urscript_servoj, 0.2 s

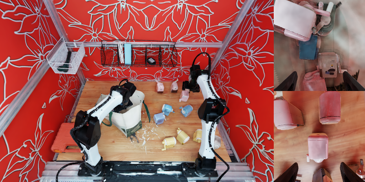R joints -3 136 137 -74 3 9, 521 -340 133, 28 -6 -96, -21 -98 0, 73. L joints -27 102 89 -67 -17 -61, 343 171 151, 27 18 -95, 58 -81 1, 79. Camera -135 67 880, 65 0 -76, 0 -100 0
servoj([-0.0497, 2.3822, 2.3860, -1.2920, 0.0537, 0.1523]) # right
rq_move(51) # right
servoj([-0.4644, 1.7769, 1.5514, -1.1754, -0.2965, -1.0703]) # left
rq_move(35) # left

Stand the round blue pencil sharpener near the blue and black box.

rq_move(48) # right
servoj([-0.4721, 1.7674, 1.4935, -1.1693, -0.3266, -1.1387]) # left
rq_move(34) # left
